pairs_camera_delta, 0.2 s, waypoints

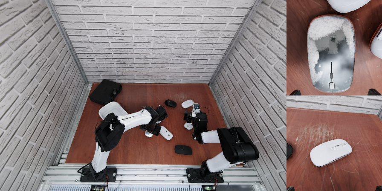R 359 117 936, 13 -50 86, 99 -1 -15, 92. L 46 240 875, 1 56 83, 92 32 -23, 79. Camera 881, 1 -63 -77

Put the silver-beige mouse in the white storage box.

R: position x=+0 y=+0 z=+0 | L: position x=+2 y=+16 z=+36 rotation rx=+1.5 ry=+1.1 rz=-0.4 grip=-1
